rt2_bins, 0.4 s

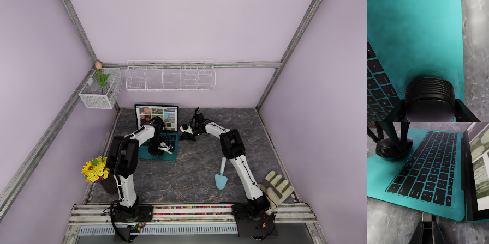R 456 58 13, -17 89 -43, 98 18 0, 13. L 343 207 39, 1 -1 -100, -95 30 -1, 58. Camera -122 51 900, 63 -1 -78, -1 -100 0

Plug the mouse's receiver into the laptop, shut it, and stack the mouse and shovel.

0 120 132 131 124 126 98 255 128 128 128 128 128 128 204
